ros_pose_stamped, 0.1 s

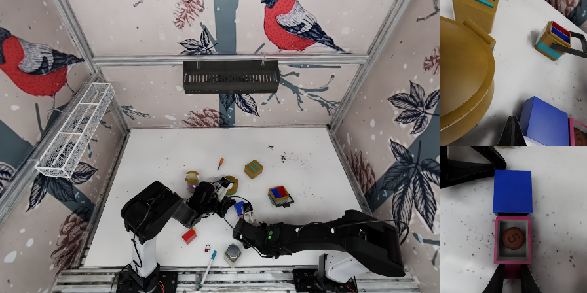R 175 -61 19, 55 14 -83, 29 -96 2, 15. L 290 -2 18, 35 -79 -51, -74 -56 37, 0. Camera -119 49 883, 64 0 -77, -1 -100 -1
right_pose: {position: {x: 0.1747, y: -0.0606, z: 0.0192}, orientation: {x: -0.945, y: -0.142, z: -0.294, w: 0.031}}
right_gripper: {position: 0.0152}
left_pose: {position: {x: 0.2898, y: -0.0025, z: 0.0184}, orientation: {x: 0.813, y: -0.304, z: 0.347, w: 0.356}}
left_gripper: {position: 0.0000}

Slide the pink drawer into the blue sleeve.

right_pose: {position: {x: 0.1742, y: -0.0590, z: 0.0171}, orientation: {x: -0.947, y: -0.143, z: -0.285, w: 0.038}}
right_gripper: {position: 0.0000}
left_pose: {position: {x: 0.2899, y: -0.0033, z: 0.0196}, orientation: {x: 0.812, y: -0.303, z: 0.350, w: 0.355}}
